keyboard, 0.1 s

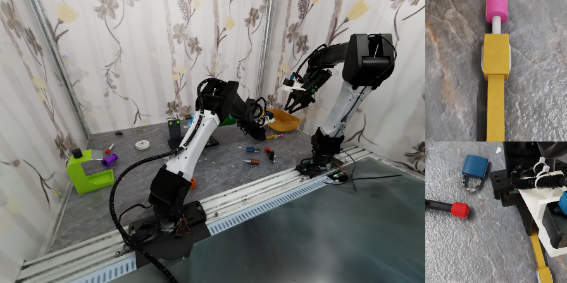R 346 245 748, -61 79 -7, -15 -3 99, 32. L 265 416 795, 68 68 27, 35 2 -94, 10. Camera 430, 0 48 88, 100 0 0

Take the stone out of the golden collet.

R> x1 L> a12 r4 s8 i4 j1 x10
